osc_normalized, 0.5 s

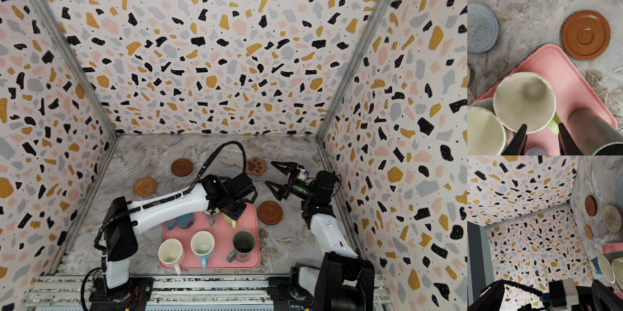R 317 -213 252, 59 81 -4, -23 12 -97, 91. L 232 -80 149, 29 -22 -93, -62 -79 -1, 32. Camera -137 -56 886, 65 -2 -76, -1 -100 2

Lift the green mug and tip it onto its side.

[0.000, 0.000, 0.000, 0.000, 0.000, 0.000, -1.00, -0.016, -0.083, -0.035, -0.013, -0.016, -0.022, 0.30]
